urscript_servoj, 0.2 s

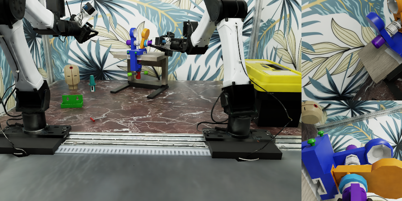R joints 16 113 69 45 -51 -78, 469 -39 241, 39 92 0, 20 -9 97, 24. L joints 0 69 44 20 31 42, 392 213 303, 84 -53 -10, -46 -63 -63, 38. Camera -658 -73 354, 95 4 -32, 4 -100 0
servoj([0.2743, 1.9747, 1.2042, 0.7806, -0.8947, -1.3549]) # right
rq_move(192) # right
servoj([-0.0074, 1.2079, 0.7671, 0.3488, 0.5327, 0.7365]) # left
rq_move(151) # left

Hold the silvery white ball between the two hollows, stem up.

rq_move(255) # right
servoj([0.0896, 1.2433, 0.7787, 0.2145, 0.3909, 0.6244]) # left
rq_move(149) # left
